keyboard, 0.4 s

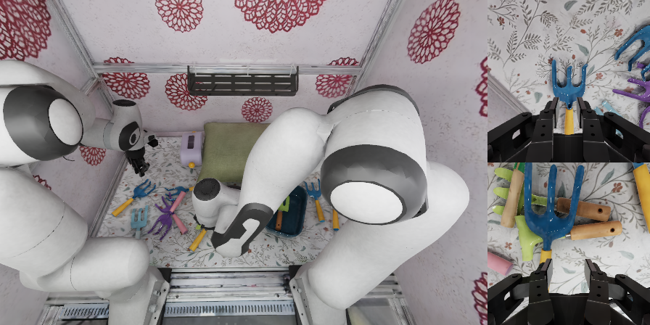R -111 788 306, -7 100 6, 92 8 -39, 40. L -447 740 546, -17 97 -15, 82 5 -56, 23. Camera 868, 1 78 63, 100 -1 0

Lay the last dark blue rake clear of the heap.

R> a19 r1 s8 e3 j2 L> x1
